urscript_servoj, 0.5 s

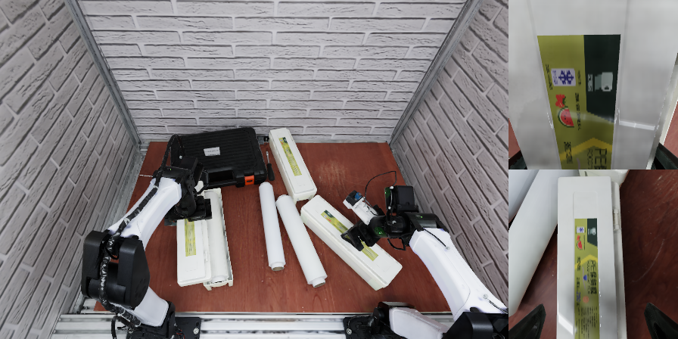R joints -2 65 47 -47 -20 -38, 262 -258 132, 40 33 -86, 64 -77 1, 96. L joints -11 91 73 -68 -2 -23, 290 253 125, 8 3 -100, 19 -98 -1, 87. Camera -111 63 885, 62 -1 -78, 0 -100 1
servoj([-0.0306, 1.1319, 0.8237, -0.8267, -0.3475, -0.6627]) # right
rq_move(2) # right
servoj([-0.1918, 1.5835, 1.2741, -1.1788, -0.0414, -0.3929]) # left
rq_move(26) # left

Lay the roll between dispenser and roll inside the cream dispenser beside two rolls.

servoj([-0.0306, 1.1290, 0.8237, -0.8281, -0.3761, -0.6628]) # right
rq_move(1) # right
rq_move(56) # left
